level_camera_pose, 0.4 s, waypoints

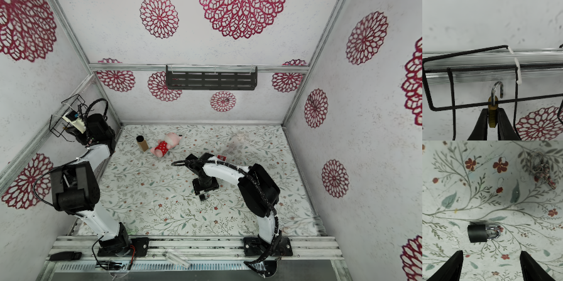R -19 815 368, 1 100 -1, 95 -1 30, 65. L -618 567 536, -99 0 16, 16 0 99, 11. Camera 878, 1 76 65, 100 -1 0
R495704342501600499595499530065 L346642384401500516516500599011

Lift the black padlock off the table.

R495704342501600499595499530066 L346643384401500517517502599000
